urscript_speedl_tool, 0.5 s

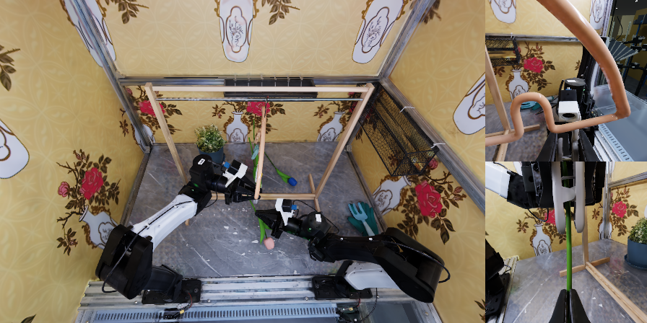R 61 677 330, -94 -8 33, 33 10 94, 4. L 48 565 343, 96 0 -29, -29 -4 -96, 20. Camera 894, 0 77 64, 100 -1 0

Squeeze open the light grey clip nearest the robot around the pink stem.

speedl(in_tool([0.000, 0.000, 0.000, 0.00, 0.00, 0.00]), a=5) # right
rq_move(255) # right
speedl(in_tool([0.000, -0.001, 0.000, 0.00, 0.00, 0.00]), a=5) # left
rq_move(205) # left
